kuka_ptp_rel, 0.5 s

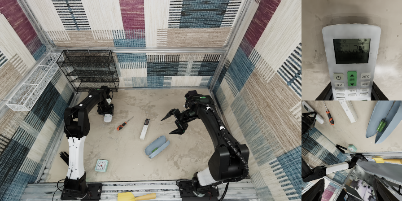R joints 8 86 81 -81 -48 50, 250 -149 238, -5 74 -67, -69 -51 -52, 76. L joints -7 136 115 -64 0 -7, 477 246 26, 7 0 -100, 0 -100 0, 54. Camera -114 -61 890, 64 0 -77, -2 -100 -1

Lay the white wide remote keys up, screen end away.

R: GRIP(75.7)
L: PTP_REL {A1 -0.02, A2 0.61, A3 -1.42, A4 2.06, A5 -0.01, A6 -0.03}
L: GRIP(41.7)
